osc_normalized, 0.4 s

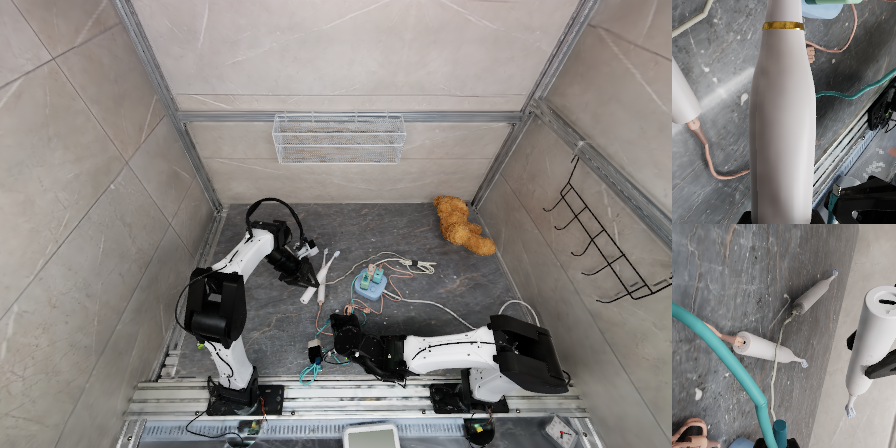R 179 64 118, 73 48 -49, 44 22 87, 9. L 277 129 138, -24 -66 -71, -25 -66 70, 24. Camera -121 67 886, 65 -1 -76, -1 -100 1

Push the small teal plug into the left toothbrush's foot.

[-0.001, 0.001, -0.002, 0.000, 0.000, 0.000, 1.00, 0.000, 0.000, 0.000, 0.000, 0.000, 0.000, 1.00]
